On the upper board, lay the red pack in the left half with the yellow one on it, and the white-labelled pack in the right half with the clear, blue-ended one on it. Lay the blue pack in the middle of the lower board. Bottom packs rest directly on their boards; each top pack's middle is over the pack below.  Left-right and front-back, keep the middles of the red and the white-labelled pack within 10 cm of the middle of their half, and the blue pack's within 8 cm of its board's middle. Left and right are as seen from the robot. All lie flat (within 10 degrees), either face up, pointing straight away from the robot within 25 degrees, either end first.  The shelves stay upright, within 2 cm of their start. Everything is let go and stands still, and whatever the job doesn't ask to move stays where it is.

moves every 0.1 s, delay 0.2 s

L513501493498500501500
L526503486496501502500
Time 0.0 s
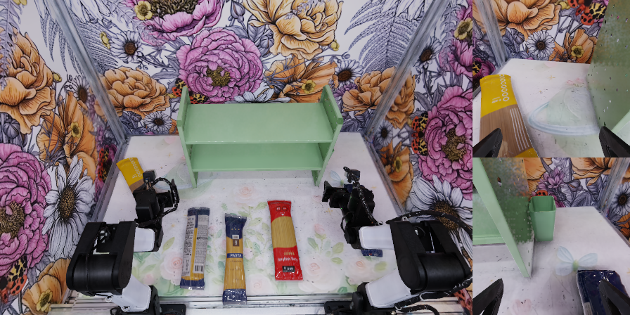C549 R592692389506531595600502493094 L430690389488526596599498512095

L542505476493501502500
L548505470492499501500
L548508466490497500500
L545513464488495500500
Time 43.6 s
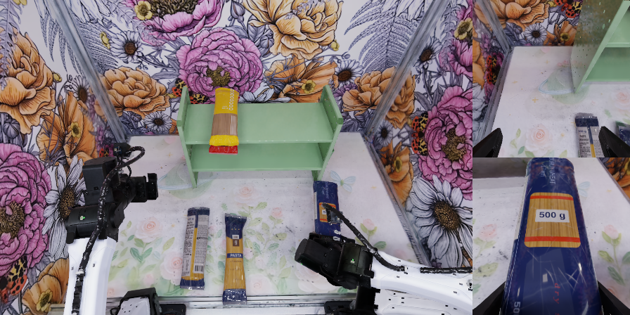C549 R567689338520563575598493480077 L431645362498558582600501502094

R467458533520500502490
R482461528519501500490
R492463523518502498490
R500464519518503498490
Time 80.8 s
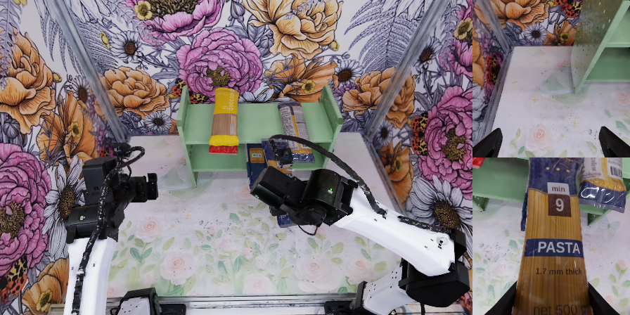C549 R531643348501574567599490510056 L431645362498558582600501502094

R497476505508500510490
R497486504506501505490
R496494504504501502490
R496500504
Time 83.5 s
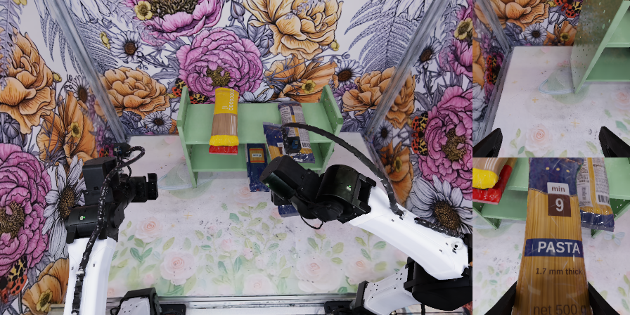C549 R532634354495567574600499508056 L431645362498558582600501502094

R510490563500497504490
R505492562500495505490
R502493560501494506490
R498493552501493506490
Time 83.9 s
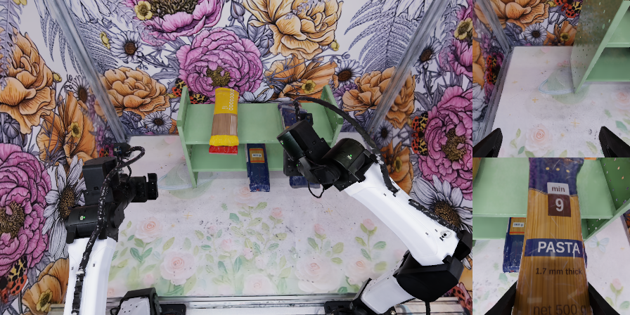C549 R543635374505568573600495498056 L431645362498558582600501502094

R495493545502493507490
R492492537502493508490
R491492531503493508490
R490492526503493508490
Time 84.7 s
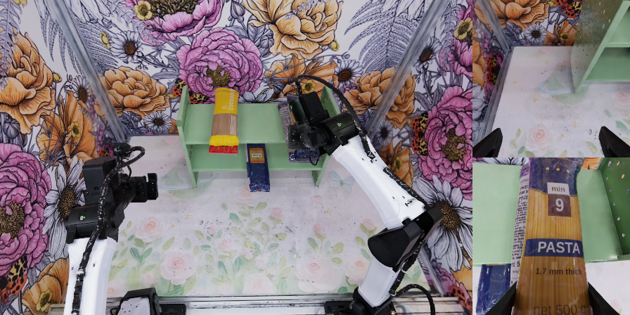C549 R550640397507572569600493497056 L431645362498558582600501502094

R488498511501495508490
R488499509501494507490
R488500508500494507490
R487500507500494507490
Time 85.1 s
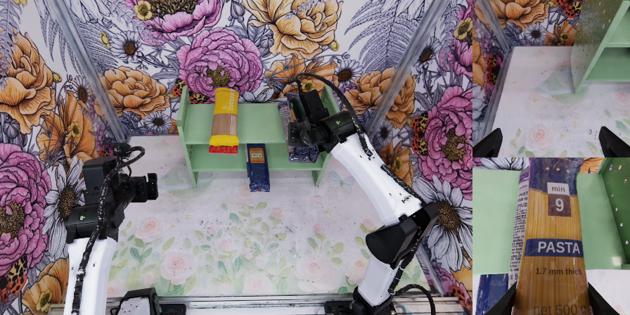C549 R550641399506571570600495497056 L431645362498558582600501502094

R487500506500495507490
R487500505500495506490
R487499505500495506490
R487499505500495506490
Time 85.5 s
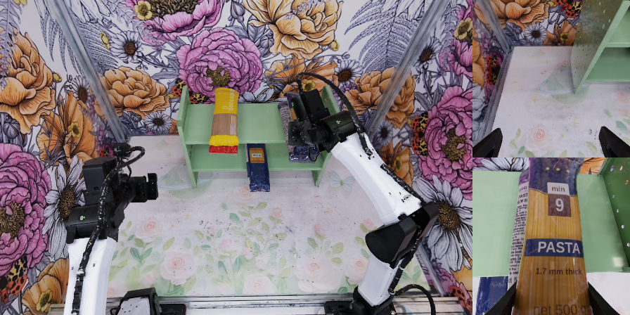C549 R550641400506571570600495497056 L431645362498558582600501502094

R487499504500495506490
R488499504500495506490
R490499502500495505490
R492499500500496504490
R495499499499497502490
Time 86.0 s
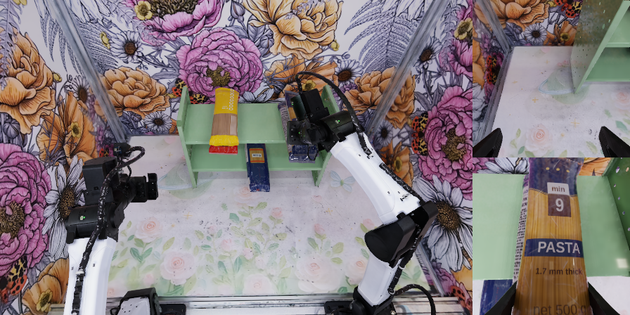C549 R549641401502571570600498499056 L431645362498558582600501502094

R497499498
R499499498
R501500498
R502500498
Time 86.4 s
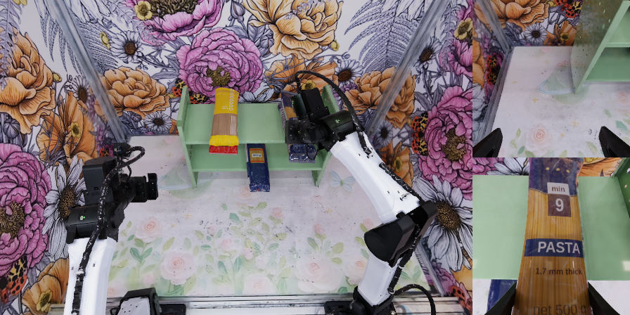C549 R547641402498571570600501502056 L431645362498558582600501502094

R502500498
R502499498
R502499498
R502500499
hold
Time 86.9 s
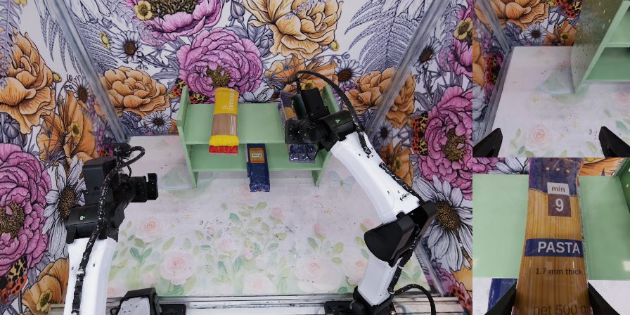C549 R547641401498571570600501502056 L431645362498558582600501502094

hold
R501500500501501500526
R501500500501501500526
R501500500500501500523
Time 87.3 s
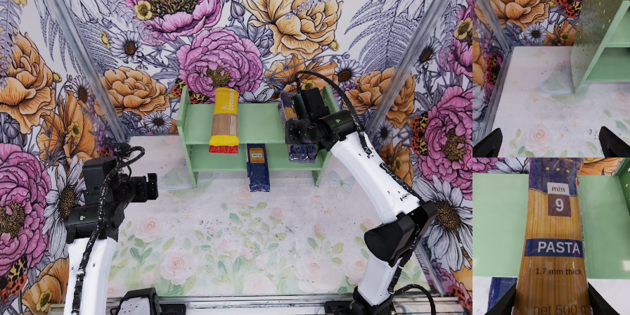C549 R547641401498572570600501502057 L431645362498558582600501502094

R503504496
R503506494497500498500
R503509494496500498500
R502509494496500498500
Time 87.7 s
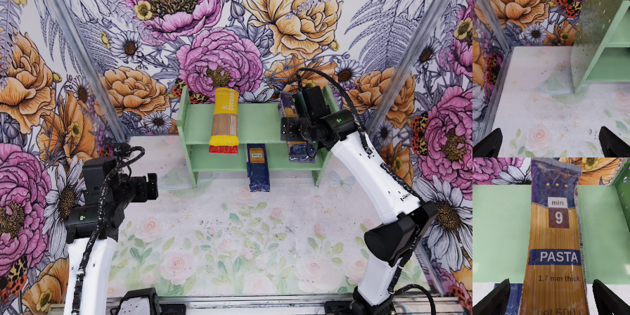C549 R546639403497569573600502502081 L431645362498558582600501502094

R503497490496500498500
R502483486497500499500
R502469479
R501466475
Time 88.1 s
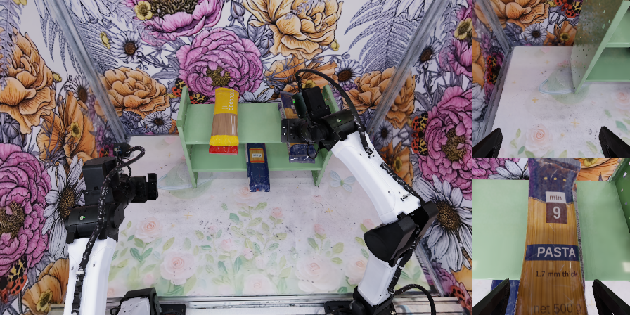C549 R547638401498570571600501501081 L431645362498558582600501502094

R498484467497500498500
R496498461494500497500
R497504453494500497500
R500498446496501498500
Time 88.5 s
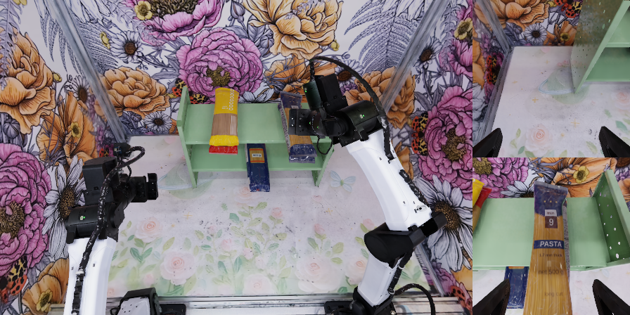C549 R548624393497567574600503501081 L431645362498558582600501502094

R502495449
R503495457
R502502477498503499500
R501509491497503498500
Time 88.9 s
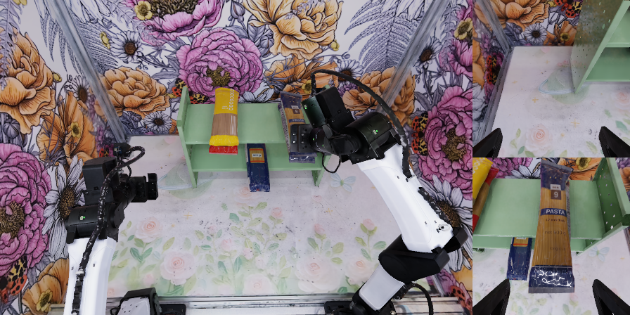C549 R547622377496568573600502503081 L431645362498558582600501502094

R498511501497502498500
R497510502497501498500
R496509502
R496509502
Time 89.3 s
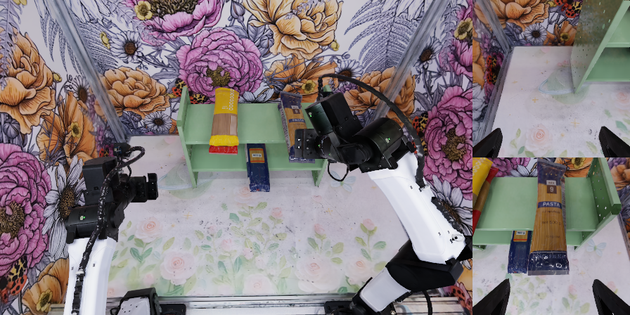C549 R549620372498568573600502502081 L431645362498558582600501502094

R496508503
R496508503
R496506503
R498504502
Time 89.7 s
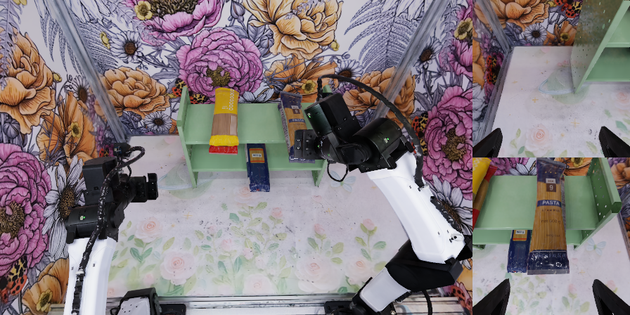C549 R549621372498569572600501501081 L431645362498558582600501502094

hold
hold
hold
hold
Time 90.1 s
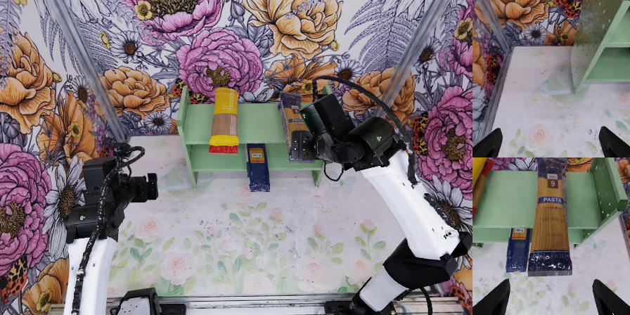C549 R548623373499570571600500501081 L431645362498558582600501502094

hold
hold
hold
hold
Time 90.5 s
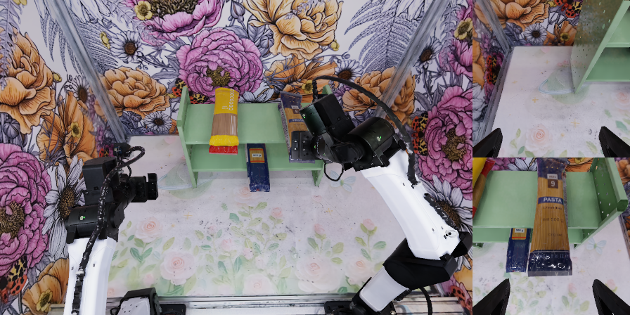C549 R548623373499570571600500501081 L431645362498558582600501502094

hold
hold
hold
hold
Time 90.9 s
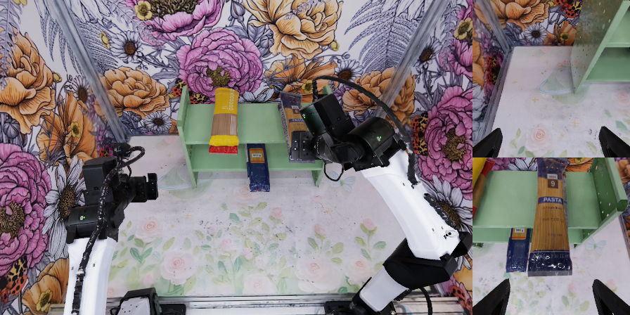C549 R548623373499570571600500501081 L431645362498558582600501502094

hold
hold
hold
hold
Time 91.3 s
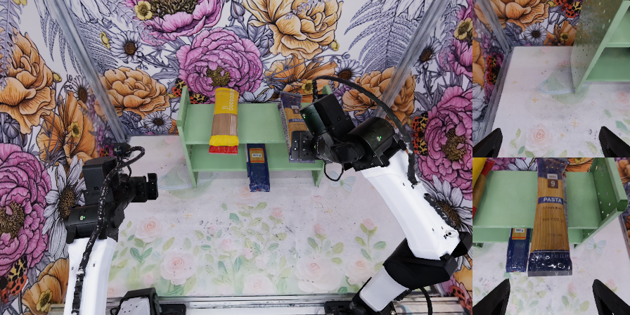C549 R548623373499570571600500501081 L431645362498558582600501502094

done
